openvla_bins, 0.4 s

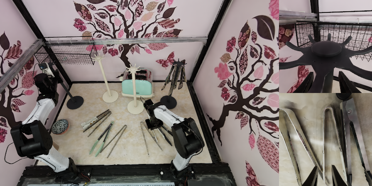R 96 241 871, 2 65 76, 96 -23 16, 25. L -555 -138 819, -33 -71 62, 95 -25 21, 44. Camera 883, -2 -64 -77

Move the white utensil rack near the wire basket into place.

128 128 128 128 128 128 72 144 155 104 128 128 129 125
